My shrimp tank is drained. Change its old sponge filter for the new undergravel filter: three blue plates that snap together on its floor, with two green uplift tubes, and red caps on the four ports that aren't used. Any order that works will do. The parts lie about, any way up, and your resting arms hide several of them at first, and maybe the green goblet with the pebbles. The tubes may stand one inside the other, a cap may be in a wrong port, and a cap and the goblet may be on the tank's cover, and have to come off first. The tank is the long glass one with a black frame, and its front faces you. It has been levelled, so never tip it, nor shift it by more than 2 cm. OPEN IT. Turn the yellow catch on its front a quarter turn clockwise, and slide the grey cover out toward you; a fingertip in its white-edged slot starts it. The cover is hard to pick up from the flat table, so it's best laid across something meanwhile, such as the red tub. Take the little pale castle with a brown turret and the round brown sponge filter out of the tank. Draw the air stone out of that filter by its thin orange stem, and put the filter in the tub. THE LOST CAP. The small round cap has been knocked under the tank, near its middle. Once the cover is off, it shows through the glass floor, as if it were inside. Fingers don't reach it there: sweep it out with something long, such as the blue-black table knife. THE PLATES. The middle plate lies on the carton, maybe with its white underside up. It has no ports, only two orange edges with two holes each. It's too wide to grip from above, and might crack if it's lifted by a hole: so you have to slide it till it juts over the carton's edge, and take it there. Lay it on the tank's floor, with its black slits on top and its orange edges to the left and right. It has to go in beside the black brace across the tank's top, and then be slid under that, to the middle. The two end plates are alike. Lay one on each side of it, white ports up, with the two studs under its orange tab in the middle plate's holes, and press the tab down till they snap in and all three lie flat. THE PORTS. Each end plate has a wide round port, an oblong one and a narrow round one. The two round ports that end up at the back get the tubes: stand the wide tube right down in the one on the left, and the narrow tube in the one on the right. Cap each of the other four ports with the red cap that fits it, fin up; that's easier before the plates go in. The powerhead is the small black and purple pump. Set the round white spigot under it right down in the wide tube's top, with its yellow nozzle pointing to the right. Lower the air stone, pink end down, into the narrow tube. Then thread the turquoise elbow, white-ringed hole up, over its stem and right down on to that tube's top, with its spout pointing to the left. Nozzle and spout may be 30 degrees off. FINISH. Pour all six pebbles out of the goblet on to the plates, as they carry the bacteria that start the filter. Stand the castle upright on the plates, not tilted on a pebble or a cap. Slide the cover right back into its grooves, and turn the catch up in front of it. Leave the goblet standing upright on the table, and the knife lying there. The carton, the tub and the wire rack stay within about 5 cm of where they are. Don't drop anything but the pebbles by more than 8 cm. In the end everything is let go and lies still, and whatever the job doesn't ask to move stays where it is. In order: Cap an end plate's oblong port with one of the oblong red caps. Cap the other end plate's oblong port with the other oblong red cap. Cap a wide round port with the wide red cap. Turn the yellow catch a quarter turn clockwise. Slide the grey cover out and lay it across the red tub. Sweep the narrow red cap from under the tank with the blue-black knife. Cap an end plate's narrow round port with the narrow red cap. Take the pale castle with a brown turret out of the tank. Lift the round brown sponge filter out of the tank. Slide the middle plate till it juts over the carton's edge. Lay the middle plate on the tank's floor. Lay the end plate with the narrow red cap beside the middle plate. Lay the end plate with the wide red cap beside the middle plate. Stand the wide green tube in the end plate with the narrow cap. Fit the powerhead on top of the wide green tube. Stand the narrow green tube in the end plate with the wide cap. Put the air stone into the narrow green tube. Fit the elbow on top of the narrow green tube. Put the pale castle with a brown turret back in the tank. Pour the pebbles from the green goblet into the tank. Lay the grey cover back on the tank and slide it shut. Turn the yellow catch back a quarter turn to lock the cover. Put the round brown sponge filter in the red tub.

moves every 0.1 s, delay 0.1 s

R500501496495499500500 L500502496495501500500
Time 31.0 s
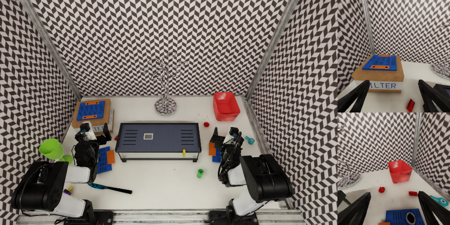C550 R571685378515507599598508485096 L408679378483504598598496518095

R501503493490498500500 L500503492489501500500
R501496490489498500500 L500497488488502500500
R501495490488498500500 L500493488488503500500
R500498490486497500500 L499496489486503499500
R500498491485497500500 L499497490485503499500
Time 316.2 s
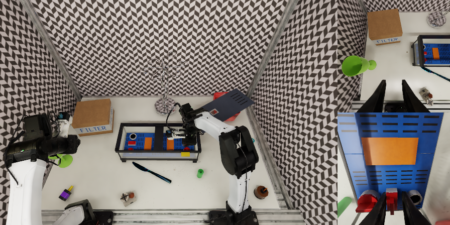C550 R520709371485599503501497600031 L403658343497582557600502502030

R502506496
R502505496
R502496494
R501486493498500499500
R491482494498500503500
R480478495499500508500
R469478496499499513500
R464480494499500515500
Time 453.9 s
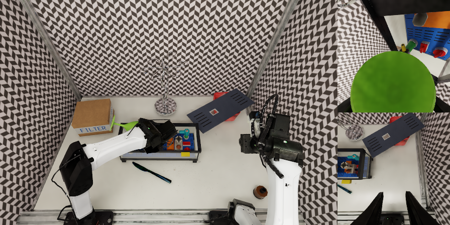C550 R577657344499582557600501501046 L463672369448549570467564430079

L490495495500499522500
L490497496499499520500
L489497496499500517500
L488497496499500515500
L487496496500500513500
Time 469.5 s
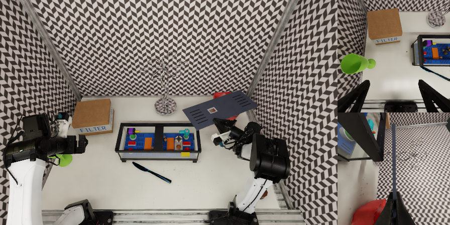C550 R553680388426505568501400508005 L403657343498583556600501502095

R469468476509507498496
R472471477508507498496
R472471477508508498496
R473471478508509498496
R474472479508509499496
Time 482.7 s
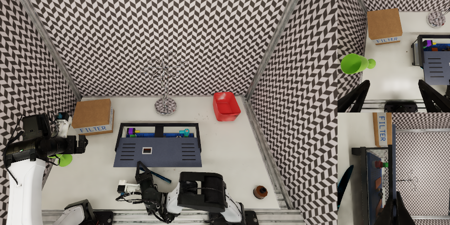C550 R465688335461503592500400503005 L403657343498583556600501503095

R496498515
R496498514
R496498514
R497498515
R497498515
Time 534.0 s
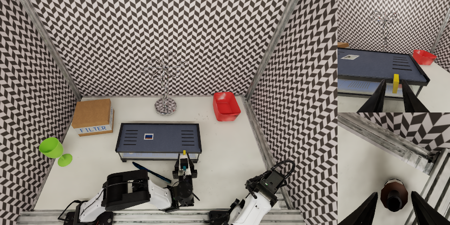C550 R605715311542587527551502414068 L515686343496501600599490504030

R503501502 L496503487500500505500
R502502501 L497503487500500506500
R500502500 L498504487500501506500
R500503500 L499507487499501507500
R500502500 L498509488499502507500
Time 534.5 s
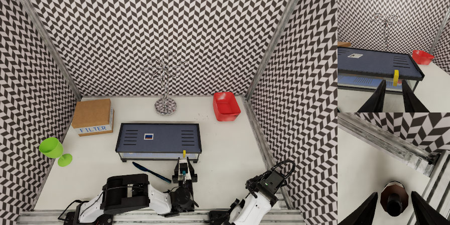C550 R606715311543586527551502414068 L514684338496501600599489504030

L499509488499502508500
L499507490500501507500
R500500500500500500495 L500505493500501506500
R500500500500500500495 L500505496500501506500
R499501500500500500492 L501508497500501507500
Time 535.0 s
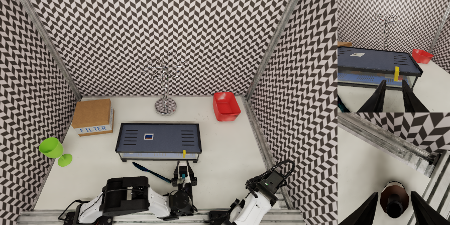C550 R606716312543586527552501414066 L514684336496502600599489504030

R499501500500500500492 L501509497500501507500
R499500500500500500492 L501509497500501507500
R500499500500501500492 L502509497500501506500
R500499500500501500492 L502510498500501506500
R500499500500501500492 L501509499500501505500
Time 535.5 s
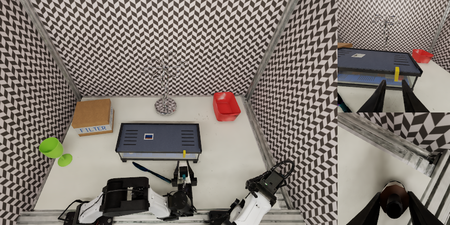C550 R606716311543586527552501414051 L514684335496501600600492504030

R501499500500500500492 L501506500
R501499500500500500492 L500503500
R500499500500500500495
R500499500500500500506
hold
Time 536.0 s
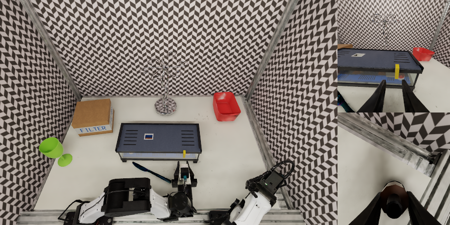C550 R606716311543586527551501414049 L514686335497502600600495503030

hold
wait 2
R500487499
R498474499499501501500
R498464515501498500500
R499460532502495498500
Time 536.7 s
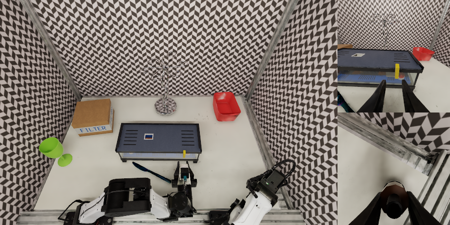C550 R606712312543586527552501414049 L514686335497501600600496503030

R493466552502489499500
R491471564501486499500
R491470571502485498500
R493467577504485497500
R495464579506484496500
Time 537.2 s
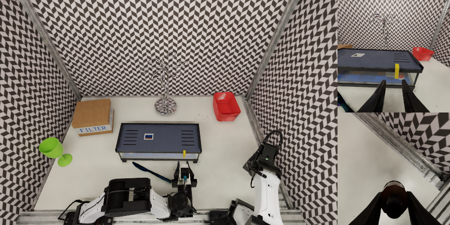C550 R600701334534588534570501429049 L514686335497501600600496503030

R494462580507483496500
R493465581506482496500
R490469582505480496500
R487474582505478497500
R485477582505477498500
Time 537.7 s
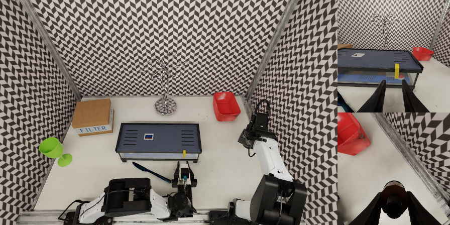C550 R597689365528585544584500446049 L514686335497501600600496503030

R484480583505476498500
R483483584504475498500
R481487583504474498500
R480491581503474498500
R479494577501474499500
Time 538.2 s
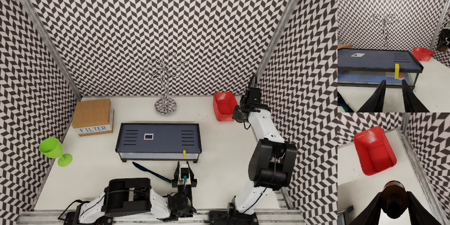C550 R593682399517582554595500470049 L514686335497501600600496503030

R478495576500474499500
R479501568500476499500
R480507560499478499500
R483521541496483500500
R486532527495487501500
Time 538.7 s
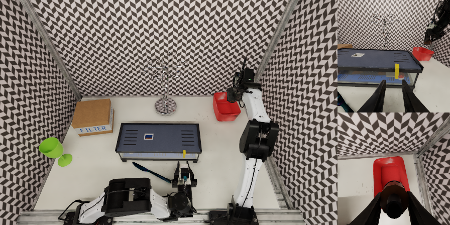C550 R588679431505579561600498495049 L514686335497501600600496503030

R489542510492491502500
R491544504492494502500
R492541503494496502500
R492538504495496502500
R492528504497497502500
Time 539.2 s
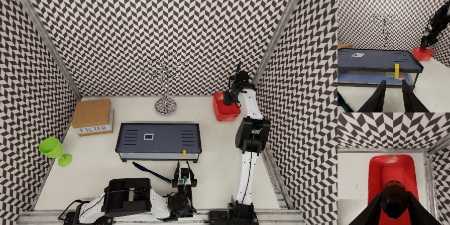C550 R587693434500585553600498502049 L514686335497501600600496503030

R492522504498497502500
R492515504499497502500
R492511504500497502500
R492510504500497502500
R492510504500497501500
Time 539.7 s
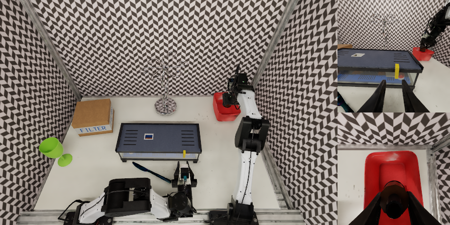C550 R587696435500586552600499502049 L514686335497501600600496503030

R493510503500497501500
R495509501
R497506500
hold
hold
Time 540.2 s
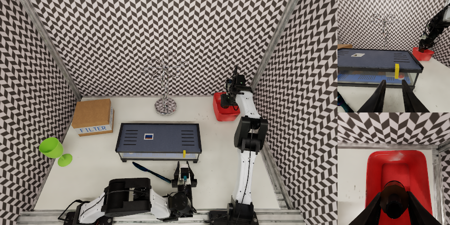C550 R585699435497586551600500505049 L514686335497501600600496503030

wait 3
R502502500
R503505500
R503506501
R504508501
R505509501
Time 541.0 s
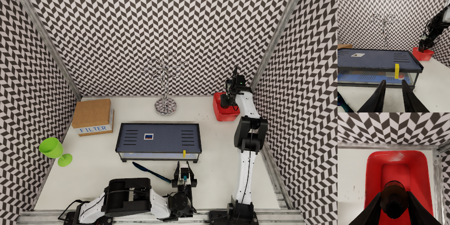C550 R585700436497586552600500505049 L514686335497501600600496503030

R505509500
R505509500
R504509501
R504507501
R504508501
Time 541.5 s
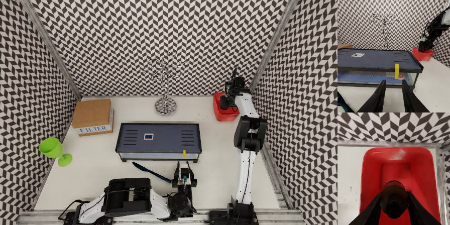C550 R585704436497586551600500505049 L514686335497501600600496503030

R504509501
R504507501
R504507502
R504509501
R504508501
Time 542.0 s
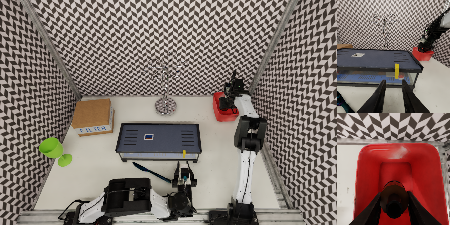C550 R585707436497586551600500505049 L514686335497501600600496503030

R504509500
R504509501
R504508501
R504508501
R504509501
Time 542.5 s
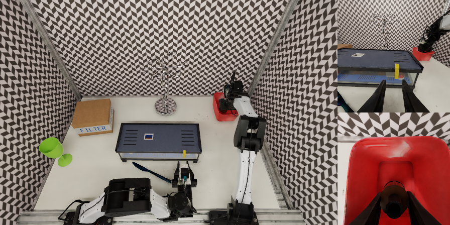C550 R585710436497586551600500505049 L514686335497501600600496503030

R504509501
R504509500
R504510500
R504509500
R504506500
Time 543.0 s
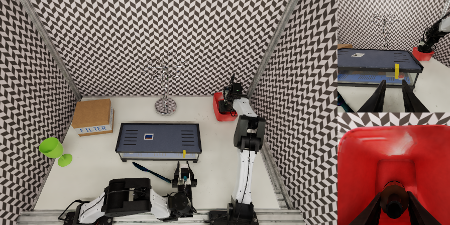C550 R585713436497586551600500505049 L514686335497501600600496503030

R504503500
R504501500
R504499501
R504500501
R504500500
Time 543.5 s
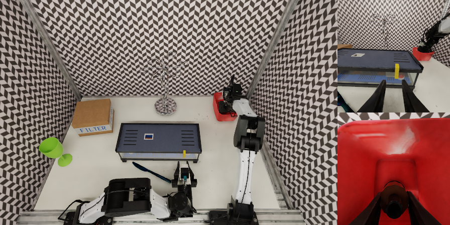C550 R585714436497586552600500505049 L514686335497501600600496503030

R503500500
hold
hold
R501500500500500500514
R501500500500500500514
R502500500499500500510
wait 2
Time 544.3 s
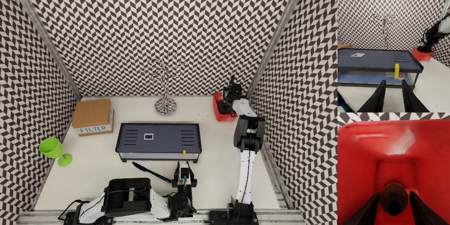C550 R585715436497586552600500506062 L514686335497501600600496503030

R501498500
R501496500
R500496501
R500486496
R499475492498500500500
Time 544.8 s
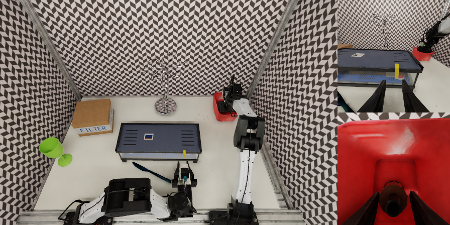C550 R585714436497586551600500506062 L514686335497501600600496503030

R499462491
R500448492
R500440489
R500436483
R499428473503500500500
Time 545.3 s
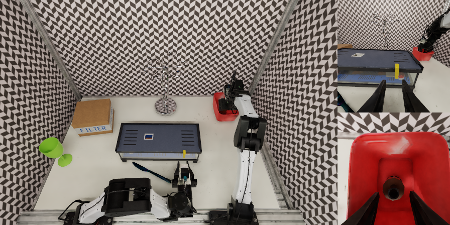C550 R585707433497588547600501506062 L514686335497501600600496503030

R499422466504500500500
R499425464504500500500
R499436464503500500500
R498461474
R497484482
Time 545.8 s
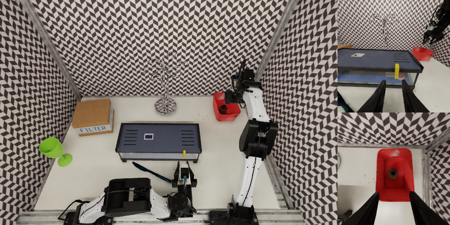C550 R586681424497585552600500505062 L514686335497501600600496503030

R497497488
R497499491
R498498492
R498496494
R498494495
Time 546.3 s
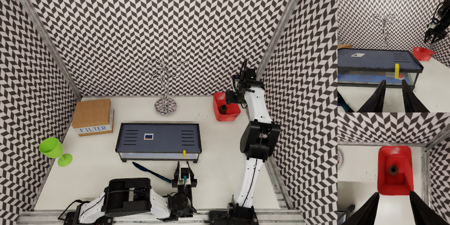C550 R586681421497587550600501505062 L514686335497501600600496503030

R498489498
R499489499
R499492499
R499498500
R499503500
